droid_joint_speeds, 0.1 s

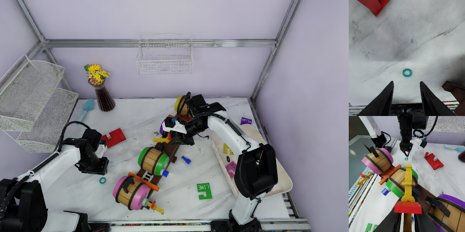R joints 22 100 89 -63 -52 -70, 294 -44 215, -14 79 -59, 99 16 -1, 19. L joints -7 80 51 -57 -1 -1, 233 275 68, 7 0 -100, -11 -99 -1, 51. Camera -126 -55 884, 64 -1 -77, -2 -100 0

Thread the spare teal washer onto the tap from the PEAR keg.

[0.00, 0.00, 0.00, 0.00, 0.00, 0.00, 1.00, 0.00, 0.00, -0.02, 0.02, -0.01, -0.01, 0.46]
